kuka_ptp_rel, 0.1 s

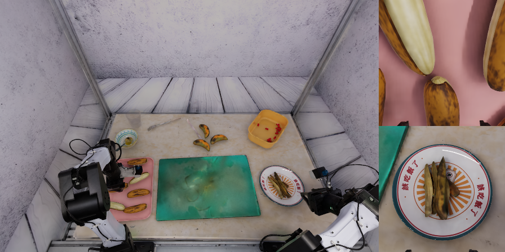R joints -59 50 43 -70 -39 -70, 167 -376 166, 64 17 -75, 26 -96 1, 40. L joints 16 97 59 -54 0 90, 260 383 51, -3 0 -100, -96 -28 3, 51. Camera -133 63 888, 66 1 -75, 0 -100 -1

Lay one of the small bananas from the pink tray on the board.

R: GRIP(40.1)
L: PTP_REL {A1 -0.02, A2 0.35, A3 -0.96, A4 1.32, A5 -0.07, A6 -0.05}
L: GRIP(52.2)
